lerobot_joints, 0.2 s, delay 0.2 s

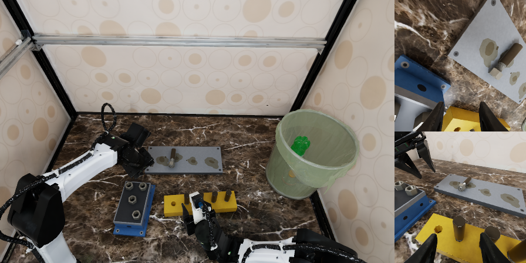R joints 66 74 14 39 40 13, 224 -61 118, 87 41 -27, 42 -91 -1, 55. L joints -25 103 82 -50 3 -67, 363 118 113, 27 -19 -94, 60 -73 32, 43. Camera -99 -63 881, 65 -2 -76, 1 -100 3
{"right_j1.pos": 66.4, "right_j2.pos": 73.9, "right_j3.pos": 14.2, "right_j4.pos": 39.5, "right_j5.pos": 39.7, "right_j6.pos": 13.3, "right_grip.pos": 58, "left_j1.pos": -25.5, "left_j2.pos": 103.4, "left_j3.pos": 81.9, "left_j4.pos": -49.8, "left_j5.pos": 2.8, "left_j6.pos": -66.8, "left_grip.pos": 45}

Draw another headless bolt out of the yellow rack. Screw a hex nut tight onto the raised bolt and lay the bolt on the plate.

{"right_j1.pos": 66.4, "right_j2.pos": 73.9, "right_j3.pos": 14.2, "right_j4.pos": 39.5, "right_j5.pos": 39.7, "right_j6.pos": 13.3, "right_grip.pos": 58, "left_j1.pos": -17.4, "left_j2.pos": 102.6, "left_j3.pos": 85.1, "left_j4.pos": -63.2, "left_j5.pos": 17.3, "left_j6.pos": -75.0, "left_grip.pos": 45}
